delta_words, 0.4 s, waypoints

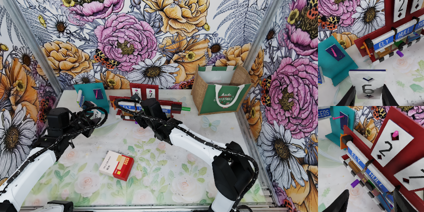R -71 660 541, -40 45 80, 77 -31 56, 64. L -280 663 497, 40 43 81, 82 21 -53, 39. Camera 885, 1 76 65, 100 -1 0

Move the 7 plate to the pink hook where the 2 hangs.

R right 22 up 32 away 4 tipaway 20 cw 31 tipleft 21 close 1 L left 12 down 2 away 2 tipnear 3 ccw 3 close 10
